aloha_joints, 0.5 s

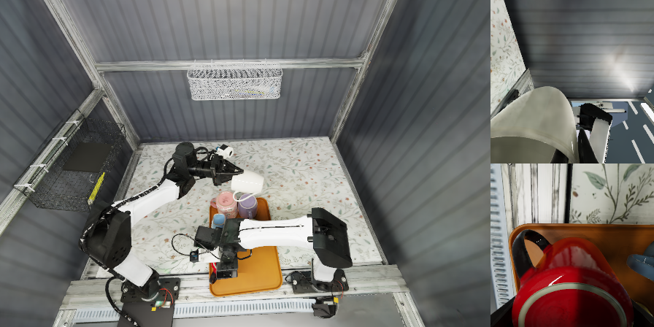R joints 77 98 73 -55 -2 -17, 65 35 90, -2 17 -99, 100 8 0, 84. L joints -29 94 64 30 71 -91, 284 -31 313, -17 -98 0, 1 -1 100, 7. Camera -142 -37 874, 64 -2 -77, -4 -100 -1
[-0.499, 1.638, 1.124, 0.523, 1.246, -1.591, 0.08, 1.350, 1.715, 1.271, -0.955, -0.037, -0.288, 0.93]

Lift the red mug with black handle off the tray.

[-0.499, 1.638, 1.124, 0.523, 1.246, -1.591, 0.00, 1.284, 1.449, 1.612, -1.372, -0.111, -0.177, 0.48]
